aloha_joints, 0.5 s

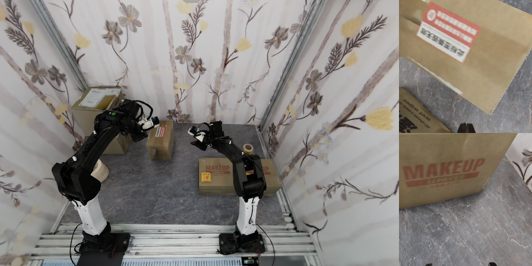R joints 14 113 83 -12 -37 -44, 483 -78 151, 43 73 -54, 90 -37 22, 41. L joints -14 109 115 -68 5 48, 441 181 241, 43 -18 -89, -83 -45 -31, 0. Camera -111 -86 883, 67 -2 -75, 0 -100 3
[-0.245, 1.903, 2.011, -1.193, 0.086, 0.844, 0.00, 0.238, 1.979, 1.456, -0.210, -0.647, -0.766, 0.43]

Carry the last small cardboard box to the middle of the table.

[-0.194, 1.922, 2.009, -1.169, 0.104, 0.880, 0.00, 0.250, 2.023, 1.496, -0.170, -0.684, -0.834, 0.44]
